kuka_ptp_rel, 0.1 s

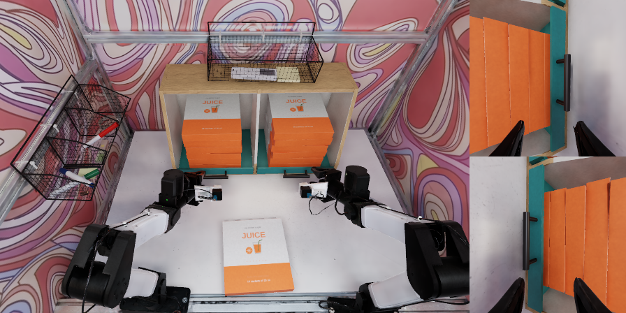R joints 8 87 36 22 -21 -89, 397 -190 117, 76 46 -45, 49 5 87, 49. L joints -10 77 27 21 12 84, 362 207 112, 82 -35 -46, -50 -4 -86, 49. Camera -140 57 870, 63 4 -78, 6 -100 0

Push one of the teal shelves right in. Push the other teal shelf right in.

R: PTP_REL {A1 0.06, A2 0.07, A3 -0.17, A4 0.35, A5 0.12, A6 -0.03}
R: GRIP(50.1)
L: PTP_REL {A1 -0.06, A2 -0.07, A3 -0.17, A4 0.16, A5 -0.12, A6 0.01}
L: GRIP(50.0)
